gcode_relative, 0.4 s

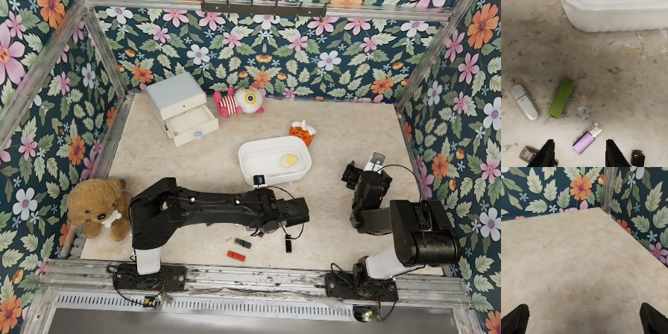R 354 -353 98, 90 -32 -31, -34 -94 1, 92. L 178 -6 92, 47 6 -88, 16 -99 2, 43. Camera -197 30 944, 54 0 -84, 4 -100 2

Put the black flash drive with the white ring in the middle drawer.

T2 G91 G1 X-31.8 Y-42.1 Z-8.2 A-0.5 B4.7 C-3.8 S41.8
